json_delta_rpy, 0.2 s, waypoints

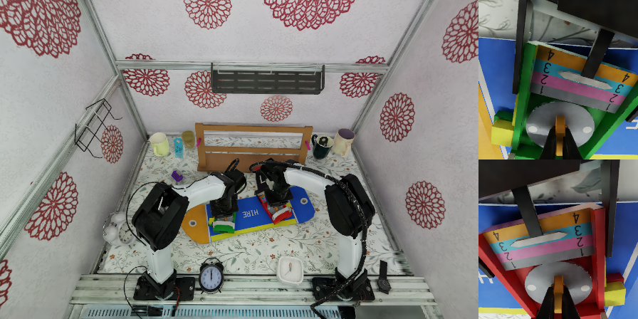R 308 -103 42, 0 0 -100, 24 -97 0, 8. L 259 111 41, 3 1 -100, 23 -97 0, 8. Camera -140 60 876, 64 -1 -77, 0 -100 1

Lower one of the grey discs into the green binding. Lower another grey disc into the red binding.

{"right": {"position": {"x": -0.7, "y": -0.6, "z": -3.0}, "rotation": {"roll": -0.3, "pitch": 0.7, "yaw": -1.7}, "grip": 0.00}, "left": {"position": {"x": -1.4, "y": 0.4, "z": -3.0}, "rotation": {"roll": 0.1, "pitch": 0.4, "yaw": -1.4}, "grip": 0.00}}
